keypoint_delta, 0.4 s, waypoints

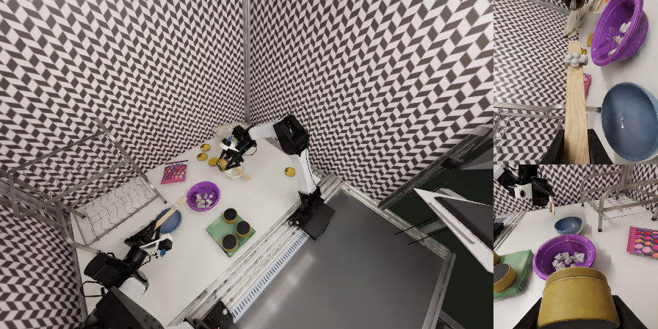R -117 628 523, -73 29 -62, -62 13 78, 62. L -349 627 220, 15 18 97, 29 93 -21, 19. Camera 765, 0 77 64, 100 0 0

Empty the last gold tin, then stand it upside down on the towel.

R406510437542495491578497409 L543496530469467510487501498
